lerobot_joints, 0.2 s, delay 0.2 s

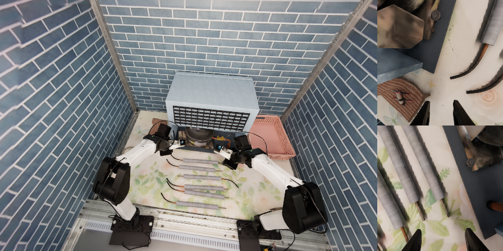R joints 18 85 56 -34 -13 -46, 320 -166 113, 34 34 -88, 88 -43 18, 51. L joints -20 98 68 -34 1 60, 384 164 113, 42 -17 -89, -90 -21 -39, 28. Camera -92 29 906, 64 3 -77, 4 -100 0
{"right_j1.pos": 17.5, "right_j2.pos": 85.0, "right_j3.pos": 55.9, "right_j4.pos": -33.7, "right_j5.pos": -12.9, "right_j6.pos": -45.8, "right_grip.pos": 56, "left_j1.pos": -19.9, "left_j2.pos": 97.5, "left_j3.pos": 68.5, "left_j4.pos": -33.6, "left_j5.pos": 1.1, "left_j6.pos": 59.8, "left_grip.pos": 30}

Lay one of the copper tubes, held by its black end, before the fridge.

{"right_j1.pos": 22.2, "right_j2.pos": 94.1, "right_j3.pos": 69.8, "right_j4.pos": -51.6, "right_j5.pos": -11.1, "right_j6.pos": -53.3, "right_grip.pos": 57, "left_j1.pos": -24.9, "left_j2.pos": 108.4, "left_j3.pos": 78.1, "left_j4.pos": -47.1, "left_j5.pos": 1.3, "left_j6.pos": 74.7, "left_grip.pos": 29}
